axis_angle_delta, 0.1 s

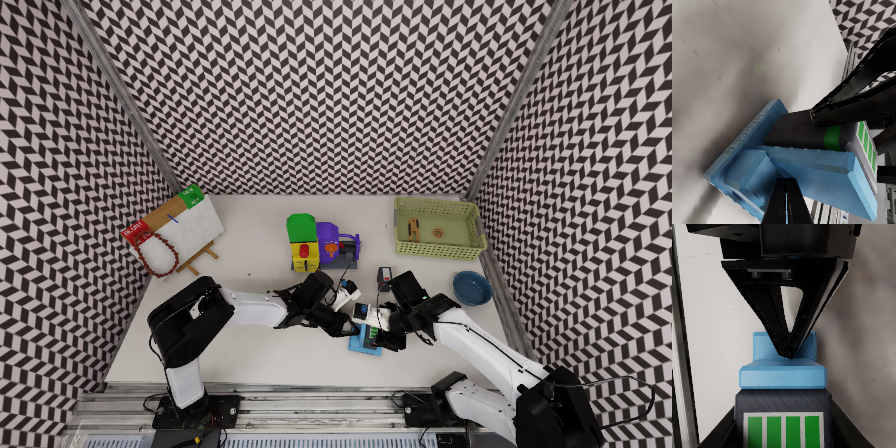R 168 -143 77, 8 49 -87, 98 -19 -2, 54. L 181 -92 52, -18 -81 -56, -58 -37 73, 0. Camera -111 -40 878, 63 0 -78, -1 -100 0

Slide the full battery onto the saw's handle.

right position: 0.3 0.1 3.3; rotation: 0.58 -0.81 0.10 1.0; gripper: 4.3
left position: 0.1 0.2 -0.2; rotation: 0.83 -0.03 0.56 0.9
